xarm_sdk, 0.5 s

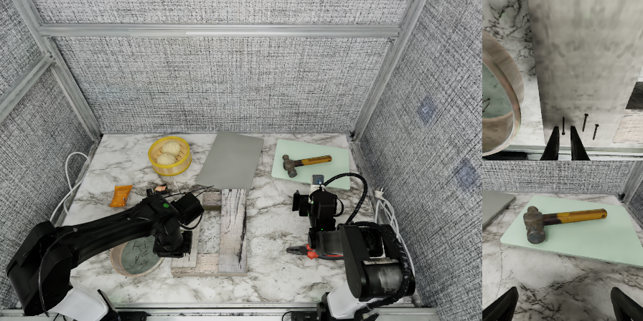R 386 -307 74, 90 -7 -42, -6 -100 5, 92. L 180 127 64, -3 1 -100, 1 -100 -1, 9. Camera -131 -64 872, 64 0 -77, 0 -100 0
right.set_servo_cartesian([385.6, -307.1, 74.2, 173.8, -64.9, 2.1])
right.set_gripper_position(850)
left.set_servo_cartesian([179.7, 127.4, 63.8, -179.2, 1.5, 0.8])
left.set_gripper_position(79)

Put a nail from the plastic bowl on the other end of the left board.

right.set_servo_cartesian([385.6, -307.1, 74.3, 173.8, -64.9, 2.1])
left.set_servo_cartesian([226.2, 234.8, 85.3, -178.9, -13.7, 12.4])
left.set_gripper_position(171)
